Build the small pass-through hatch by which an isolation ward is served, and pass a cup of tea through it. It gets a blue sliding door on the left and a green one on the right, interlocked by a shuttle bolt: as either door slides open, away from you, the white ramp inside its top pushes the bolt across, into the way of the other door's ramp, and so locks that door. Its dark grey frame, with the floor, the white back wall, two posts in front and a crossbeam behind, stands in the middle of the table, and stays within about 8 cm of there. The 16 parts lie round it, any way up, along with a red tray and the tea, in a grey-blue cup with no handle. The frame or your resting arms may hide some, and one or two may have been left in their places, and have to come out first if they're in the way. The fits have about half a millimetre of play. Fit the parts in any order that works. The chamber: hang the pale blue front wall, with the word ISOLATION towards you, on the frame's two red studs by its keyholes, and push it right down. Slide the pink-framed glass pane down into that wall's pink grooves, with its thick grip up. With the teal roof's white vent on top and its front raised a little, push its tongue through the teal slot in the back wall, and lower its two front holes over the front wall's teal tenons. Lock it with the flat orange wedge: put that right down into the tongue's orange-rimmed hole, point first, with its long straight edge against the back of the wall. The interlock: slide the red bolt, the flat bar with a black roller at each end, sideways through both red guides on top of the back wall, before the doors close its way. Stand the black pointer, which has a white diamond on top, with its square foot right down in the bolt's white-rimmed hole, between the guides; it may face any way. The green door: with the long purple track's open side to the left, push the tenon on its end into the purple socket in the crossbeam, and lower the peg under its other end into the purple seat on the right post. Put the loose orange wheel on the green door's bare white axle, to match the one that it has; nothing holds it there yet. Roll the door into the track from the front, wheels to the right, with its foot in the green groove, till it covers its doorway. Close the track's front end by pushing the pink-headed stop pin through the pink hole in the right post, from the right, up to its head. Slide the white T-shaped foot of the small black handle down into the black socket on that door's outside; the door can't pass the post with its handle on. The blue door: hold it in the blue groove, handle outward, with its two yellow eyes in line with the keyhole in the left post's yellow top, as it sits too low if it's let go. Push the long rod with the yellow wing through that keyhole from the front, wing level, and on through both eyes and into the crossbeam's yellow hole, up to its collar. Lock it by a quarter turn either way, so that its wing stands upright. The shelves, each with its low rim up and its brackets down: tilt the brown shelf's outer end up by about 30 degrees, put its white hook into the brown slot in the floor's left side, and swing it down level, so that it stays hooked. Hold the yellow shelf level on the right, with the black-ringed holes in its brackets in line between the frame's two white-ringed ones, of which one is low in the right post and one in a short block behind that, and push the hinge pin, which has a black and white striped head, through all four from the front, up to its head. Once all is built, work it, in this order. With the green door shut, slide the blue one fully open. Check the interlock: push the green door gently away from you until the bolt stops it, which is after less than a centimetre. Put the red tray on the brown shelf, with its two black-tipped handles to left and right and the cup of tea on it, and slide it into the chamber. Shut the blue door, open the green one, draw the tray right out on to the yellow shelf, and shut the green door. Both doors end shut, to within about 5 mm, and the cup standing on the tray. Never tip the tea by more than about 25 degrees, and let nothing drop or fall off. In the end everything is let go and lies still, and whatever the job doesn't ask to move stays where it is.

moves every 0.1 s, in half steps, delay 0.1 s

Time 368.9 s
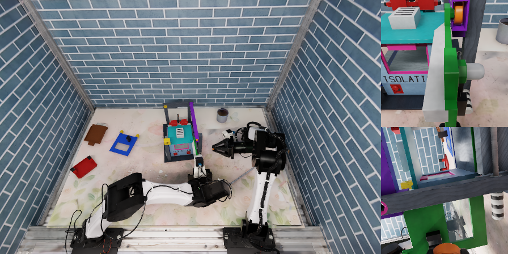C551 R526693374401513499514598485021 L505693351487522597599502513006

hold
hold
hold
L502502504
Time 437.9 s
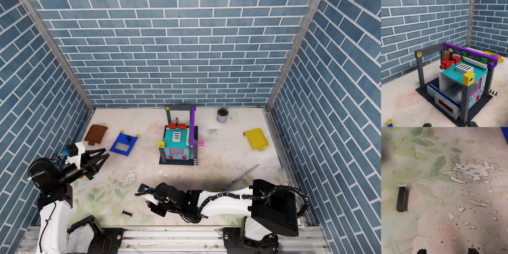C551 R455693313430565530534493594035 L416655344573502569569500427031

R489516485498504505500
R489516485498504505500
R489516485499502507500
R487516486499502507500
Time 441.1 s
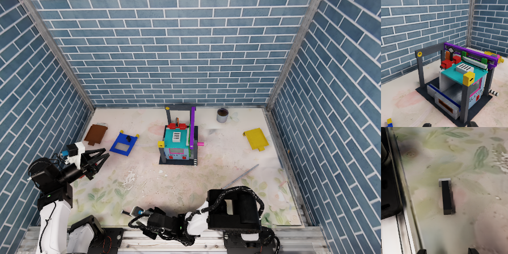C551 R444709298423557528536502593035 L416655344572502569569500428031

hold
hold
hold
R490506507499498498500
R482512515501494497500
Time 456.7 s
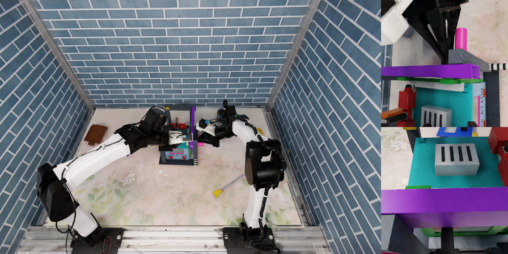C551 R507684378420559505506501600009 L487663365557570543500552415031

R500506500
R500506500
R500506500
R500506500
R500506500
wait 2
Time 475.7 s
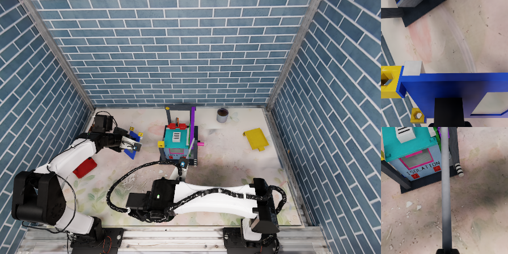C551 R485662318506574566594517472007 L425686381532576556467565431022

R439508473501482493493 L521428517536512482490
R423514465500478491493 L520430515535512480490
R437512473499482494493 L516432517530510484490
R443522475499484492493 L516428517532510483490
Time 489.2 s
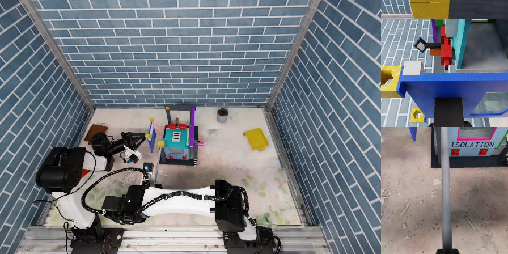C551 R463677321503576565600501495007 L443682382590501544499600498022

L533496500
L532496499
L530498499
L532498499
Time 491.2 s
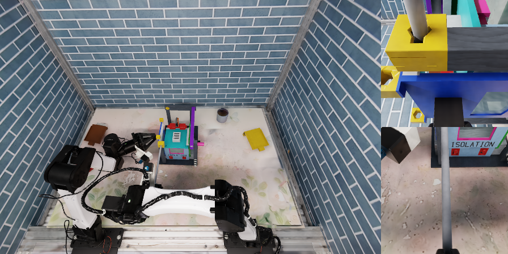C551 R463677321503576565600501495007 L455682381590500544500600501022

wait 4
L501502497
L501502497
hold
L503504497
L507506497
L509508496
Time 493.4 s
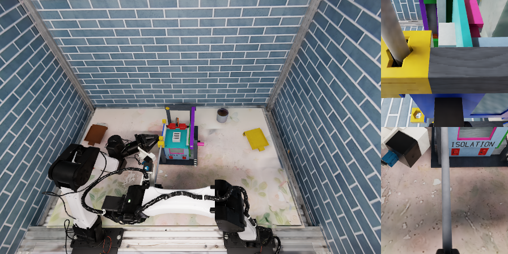C551 R463677321503576565600501495007 L458685381590500544500600500022

L498514496
L501512497
L501512497
L499508498
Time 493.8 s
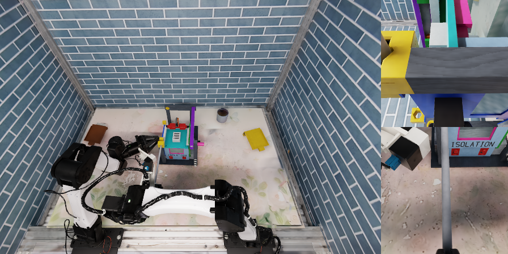C551 R463677321503576565600501495007 L458687381590500544500600501022

L498508496
L498506496
L498504496
L498504496
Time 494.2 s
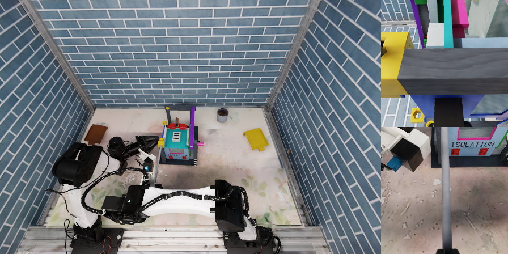C551 R463677321503576565600501495007 L458687381590500543500600501022

L498504496
L499504498
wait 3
L497502499
L494502501499500503490
L494502501
L496502500500500504490
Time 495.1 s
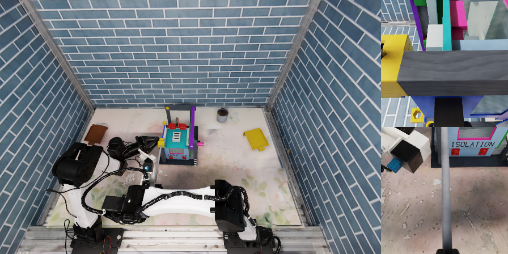C551 R463677321503576565600501495007 L458687380590500543500600501022

hold
hold
hold
hold
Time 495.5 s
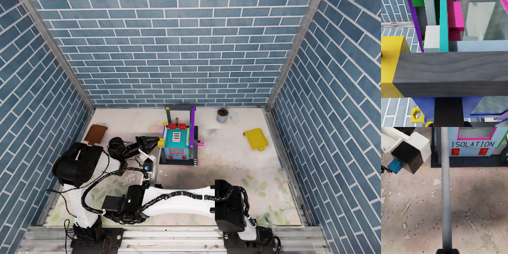C551 R463677321503576565600501495007 L458688380590501543499600500022

L497498499
L496496500
L496494500
L496496500
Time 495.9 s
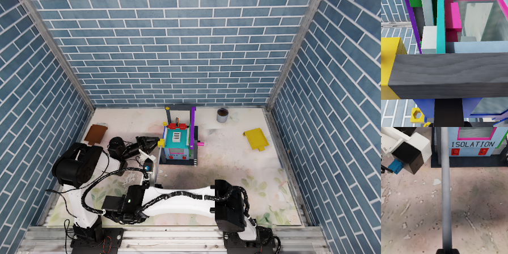C551 R463677321503576565600501495007 L458688380590502543498600500022

L496496500
L496496500
L496496500
L496496500
L496496500
L497498499
L501500497
L500500496
L501502493
L501502493
L501502493
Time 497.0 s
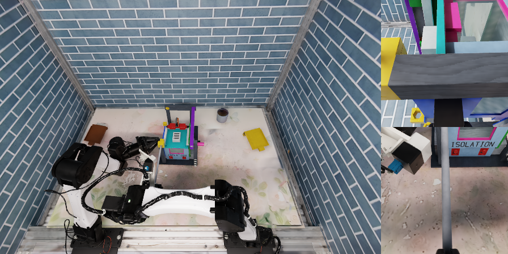C551 R463677321503576565600501495007 L458688380590502543498600500022

L500502496
L500502496
L500502496
L500502496
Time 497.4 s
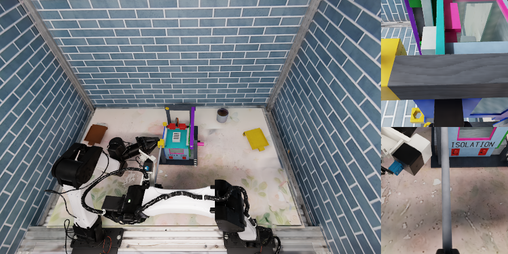C551 R463677321503576565600501495007 L458688380590502544498600500022

hold
hold
hold
hold
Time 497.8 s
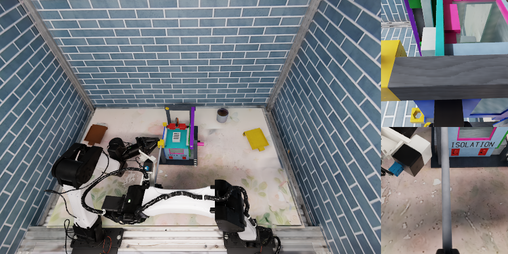C551 R463677321503576565600501494007 L458688379590501544498600501022

R499500498
R499500494
R500502496
hold
R502500504
R502502510
R502500510
R501500513
R501500517
R501500522
R501502522
R500502515
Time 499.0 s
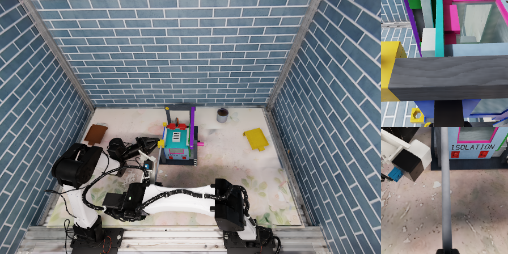C551 R463677323503576565600501494007 L458688379590501544498600501022

R500502511
R500502511
R500502511
R500502511
R500502511
R502502510
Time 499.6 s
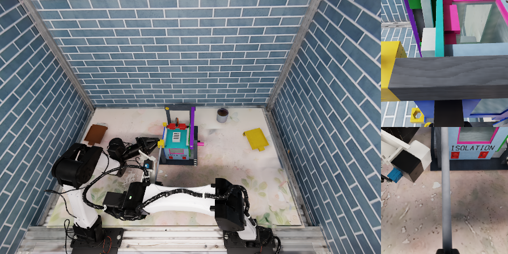C551 R463677323503576564600500495007 L458688379590501544498600501022

R500502511
R500502509
R500502509
R501502506
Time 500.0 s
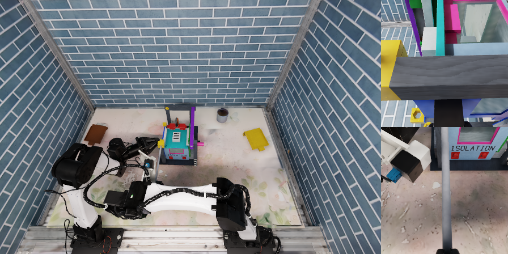C551 R464677324503577564600500495007 L458688379590501544498600500022

R500502504
R500502504
R500502504
R500502504
R500502504
R500502504
R500502504
R500502504
R500502504
R500502504
R500502509
R499500513
R501500513
R501500513
R501500513
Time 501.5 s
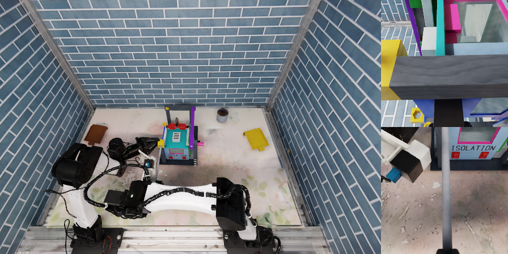C551 R464677324503577564600500496007 L458688379590501544498600500022

R499500512
R499500512
R499500512
R499500512
R499500512
R499500512
R499500512
R500500511
R500500511
R500500511
R499500507502500499493
R498502501500498500493
R499500518
R501500532
R499500547
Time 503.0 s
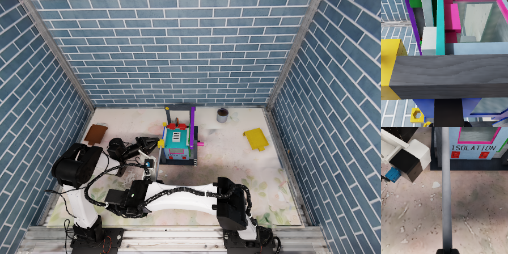C551 R464677325503578563600499497007 L458688380590501544498600500022

R499500555
R497498543
R499498531
R499498531
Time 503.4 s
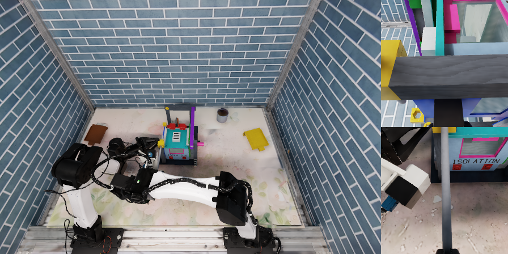C551 R464677335502578563600501496007 L458688379590501544498600500022

R499498538
R500498524
R498498521
R497498519
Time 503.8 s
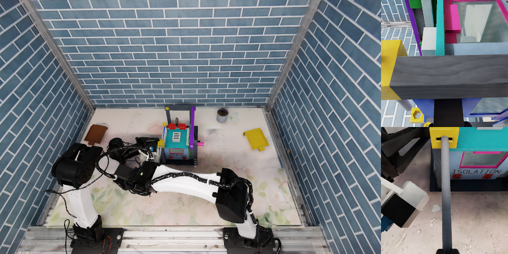C551 R464677340502578562600500496007 L458688379590501544498600500022

R496498521
R497498523
R494498527
R495498528
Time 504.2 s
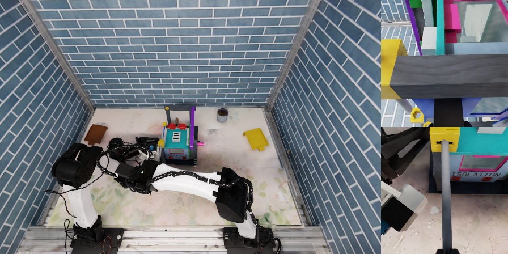C551 R465677341503578562600499498007 L458688379590501544498600500022

R494498531503504503493
R494498531503504503493
R494498525505504502493
R494498525505504502493
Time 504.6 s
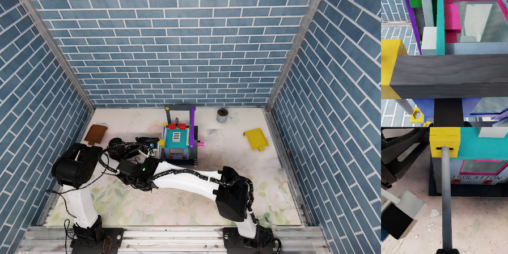C551 R465677343502579562600499498007 L458688379590501544498600500022

R494498525506506504493
R493498523506506504493
R493498523506506504493
R493498523506506504493
R493498523506506504493
R495498522506506504493
R495498522505506502493
R494498520505504502493
R494498520505504502493
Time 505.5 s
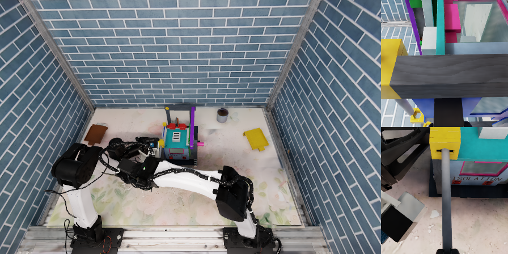C551 R465677343502579561600499498007 L458688379590501544498600500022

R493498519505506502493
R493498519505506502493
R493498519505506502493
R493498519505506502493
R493498519505506502493
R493498519505506502493
R493498519505506502493
R493498519505506502493
R493498508505506502493
R491498495505504502493
R490498487503504503493
R490498478503504503493
R490498469
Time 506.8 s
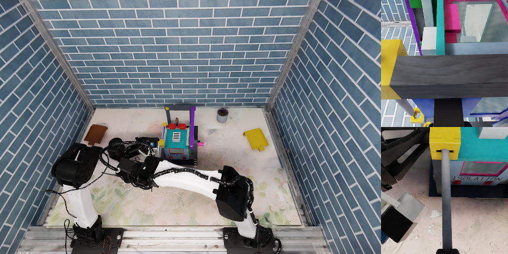C551 R465677343502579561600500498007 L458688379590501544498600500022

R491498460
R493498455503504501493
R494498448
R494498439501502497493
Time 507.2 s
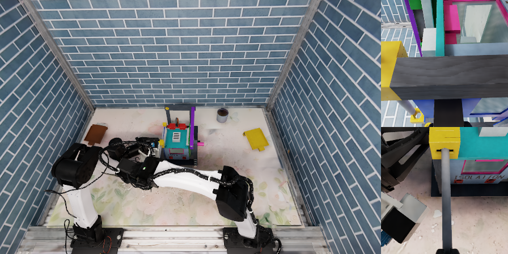C551 R464677342501579561600502495007 L458688379590501543498600501022

R496496438
R495496441
R495496441497500499493
R495496441
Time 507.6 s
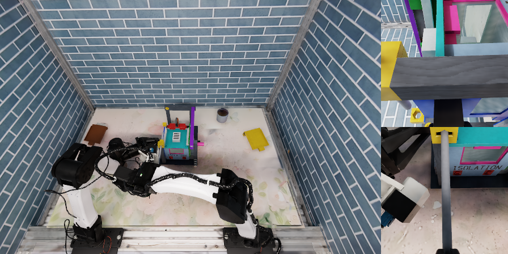C551 R464677337502579562600501495007 L458688379590501543498600501022

R495496441
R495494450
R496494451
R496494453495500498493
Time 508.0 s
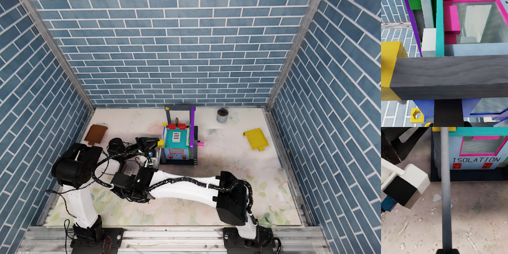C551 R464677333502579561600501495007 L458688379590501543498600501022

R495494450
R495496450
R497498449
R496500451
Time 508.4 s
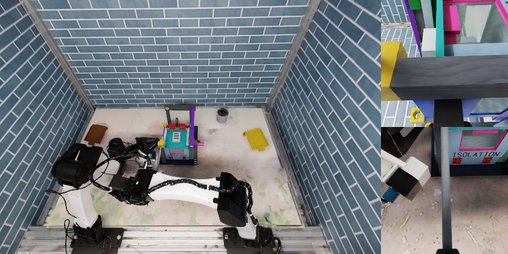C551 R464677330502580560600502495007 L458688379590501543498600501022

R495500456
R496500462
R496500467
R497500469
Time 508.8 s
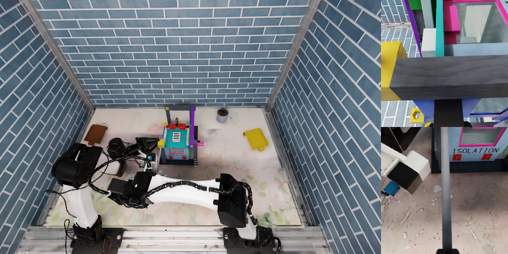C551 R464677329501580560600502495007 L458688379590501543498600501022

R497500469
R497500469
R499502474
R499502483
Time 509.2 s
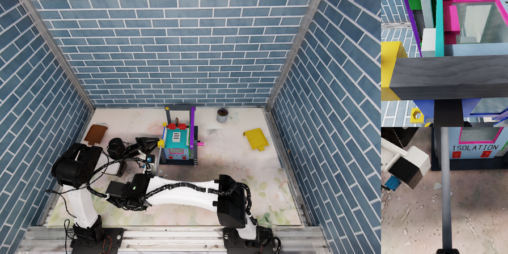C551 R464676325502580560600501495007 L458688379590501543498600501022

R499502494
hold
R498502505
R498502505
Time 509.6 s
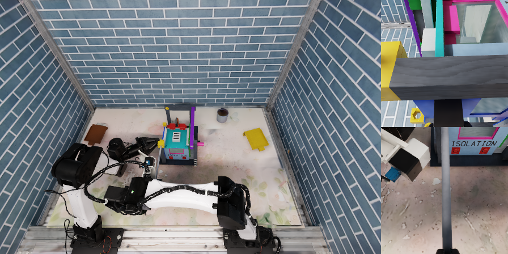C551 R463676324503580560600500495007 L458688379590502543498600501022

R498502505
R497502503
R496502502
R496502502
hold
hold
hold
hold
L499498498501498502490
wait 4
R501500513
R503500525
R502500539
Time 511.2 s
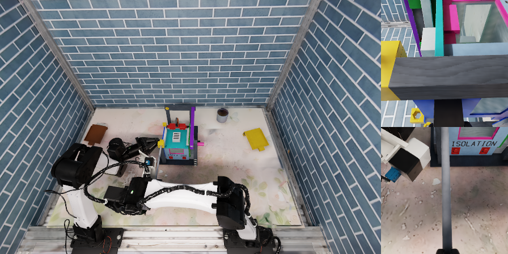C551 R463677324503580560600499496007 L458688379590502544498600500022

R502500554
R503498565
R502498563
R502498558
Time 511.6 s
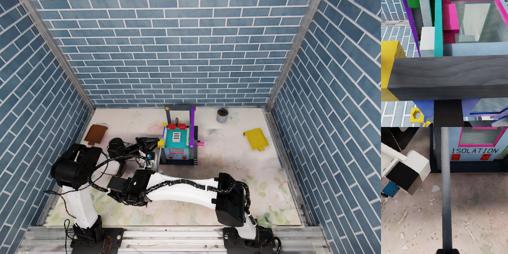C551 R464677333503581558600499495007 L458688379589503545497600500022

R501496556
R501496541
R500496539
R499496538
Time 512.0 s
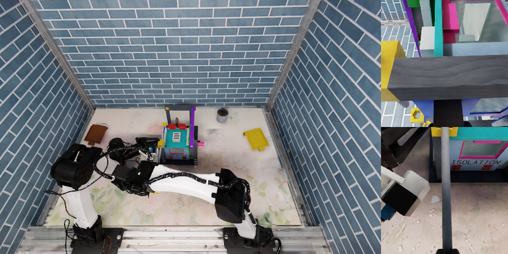C551 R464677337503581558600499496007 L458688379589503545497600500022

R499496542505502502493
R497496543506502504493
R497496543505504506493
R498494538506504504493
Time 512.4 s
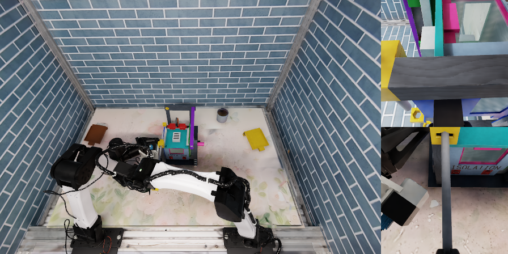C551 R464677341503581558600499496007 L458688379589502545497600500022

R498494534506502504493
R498494534506502504493
R498494534504502505493
R497494532504504505493
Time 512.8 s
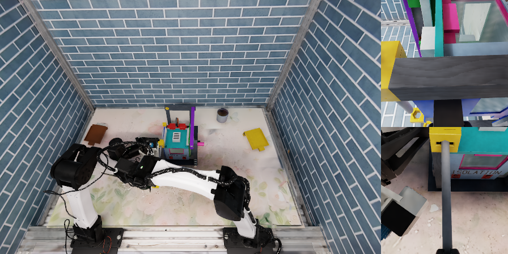C551 R465677342504581558600498497007 L458688379589502545497600500022

R496494530505504506493
R497494528505504506493
R496494521504504505493
R496494521505504506493
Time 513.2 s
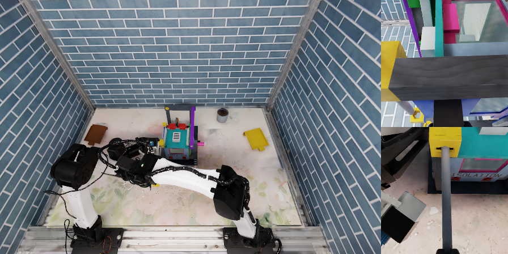C551 R465677343504582558600498497007 L458688379589502545497600500022

R497494519504504505493
R498494514506502504493
R498494505
R499494503
